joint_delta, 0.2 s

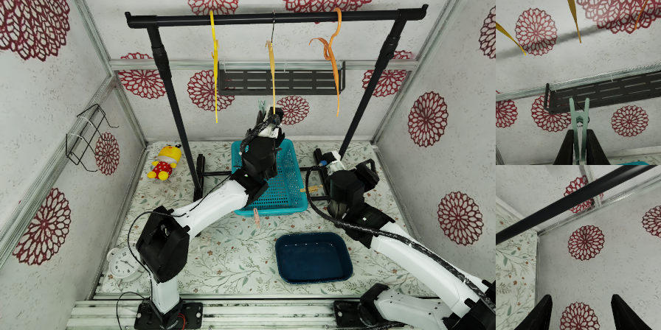R joints 33 65 50 -2 68 -52, 327 -276 329, 80 -59 -8, -18 -37 91, 59. L joints -45 105 87 34 -45 25, 449 16 427, 98 2 21, 7 -97 -23, 12. Camera -126 64 895, 64 0 -77, -1 -100 0

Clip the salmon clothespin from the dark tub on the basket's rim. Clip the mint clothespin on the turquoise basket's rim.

R391518551524450501501 L422459471244397453496
